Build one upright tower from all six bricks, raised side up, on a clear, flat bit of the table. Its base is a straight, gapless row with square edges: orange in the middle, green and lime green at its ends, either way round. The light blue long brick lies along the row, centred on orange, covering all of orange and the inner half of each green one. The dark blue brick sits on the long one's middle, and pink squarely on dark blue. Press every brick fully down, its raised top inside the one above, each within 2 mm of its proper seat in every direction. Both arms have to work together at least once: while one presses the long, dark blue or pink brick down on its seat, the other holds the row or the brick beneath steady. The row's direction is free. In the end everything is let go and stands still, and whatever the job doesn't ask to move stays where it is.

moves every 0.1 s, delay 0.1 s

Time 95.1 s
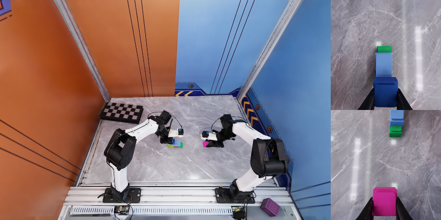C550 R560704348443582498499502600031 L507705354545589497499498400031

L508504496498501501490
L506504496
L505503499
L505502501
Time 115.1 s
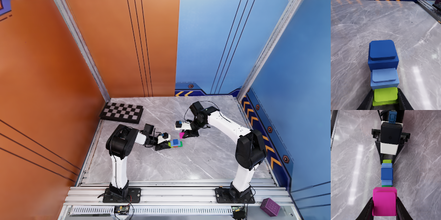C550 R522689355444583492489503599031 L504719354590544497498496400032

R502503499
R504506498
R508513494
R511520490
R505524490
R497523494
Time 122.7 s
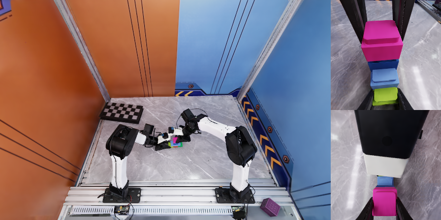C550 R512704355446584492490504599031 L504719354590544497498496400032

R506516495496500496490
R507516494496500496490
R507516494496500496490
R507516494496500496490
R507516494496500496490
R507516494496500496490
R507516494496500496490
R506513494497500496490
R506512495497501496490
R506511495497501496490
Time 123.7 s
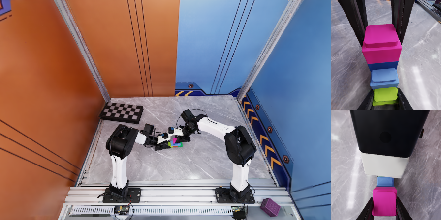C550 R512705355446583491490504599031 L504719354590544497498496400032

R506511495497500496490
R506511495497500496490
R506511495497500496490
R505511495497500496490
R506511495497500496490
R506511495497500496490
R505511495497500496490
R505511495497500496490
R505511495497500496490
R505510495498500497490
R504508496498500497490
R503505498499500498532 L500500500500500500531
R501503499499500499532 L500500500500500500531
R500499500500500500522 L500500500500500500522
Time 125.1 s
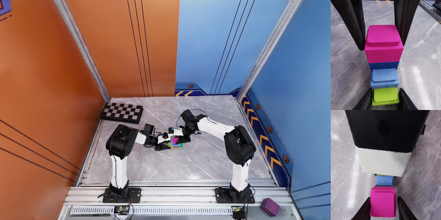C550 R513708355448585490491506599050 L504719354590543497498496400051

R496487503502500503500
R495482504504500504500 L496499500
R495482504504500504500 L492497500
R502479505504499504500 L483489500
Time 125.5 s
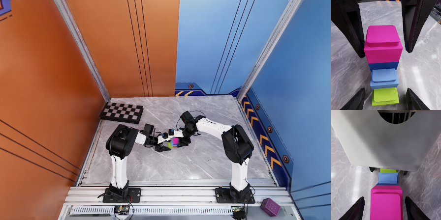C550 R514710354450586488491509599061 L504719354590544497498496400061

R508475505504499505500 L474482501
R517467505504499505500 L471472501
R525459505504499505500 L474465499
R525448504505499506500 L481466496500503499500
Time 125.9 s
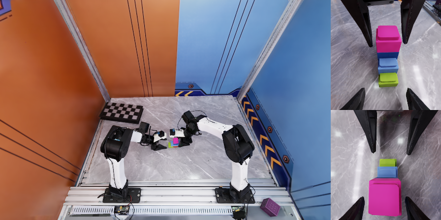C550 R518710355451586488492510599061 L497714355589545499501497400061

R522440503505498507500 L486471493499503499500
R512444501505497507500 L492483492498503499500
R504450501505497507500 L495491493498502498500
R499457500505497507500 L498495495498502498500
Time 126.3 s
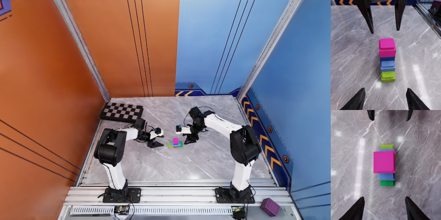C550 R526703356452587488493510599061 L493707355589545498499498400061

R497462500505498507500 L499495498
R496463502506499508500 L499495500
R495464503507499508500 L499494501
R494464504507499509500 L499495502
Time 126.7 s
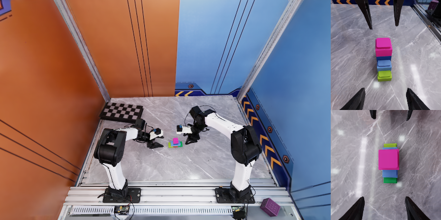C550 R527702355453587486491512599061 L492706354589545497498496400061

R494465504507499508500 L500497501
R494466505507499508500
R494469505506500507500
R495478503505500506500
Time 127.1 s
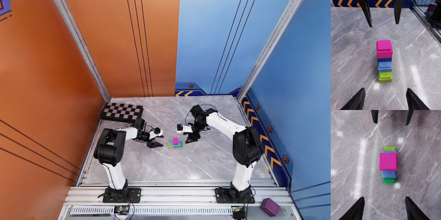C550 R526695356449585489490507599061 L492705354590543497498496400061

R498490501502500503500
hold
R500504500
R500504500
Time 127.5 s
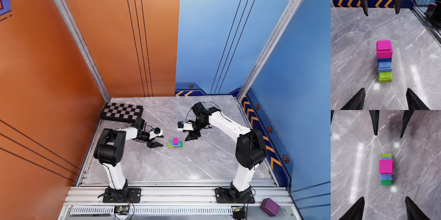C550 R526692356446583491490504599061 L492705354590543496498496400061

R500504500
R500504500
R500504500
R500504500
R501504500
R501504499
R501504499
R501504499
R501504499
R501504499
R501504499
R501503499
R501502500
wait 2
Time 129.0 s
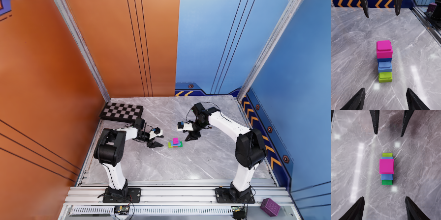C550 R526693356446584490490505599061 L492705354590543497498496400062

hold
hold
hold
hold
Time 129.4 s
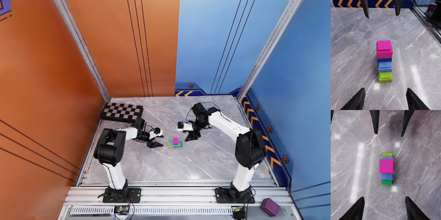C550 R526693356446584490490505599061 L492705354590543497498497400062

done
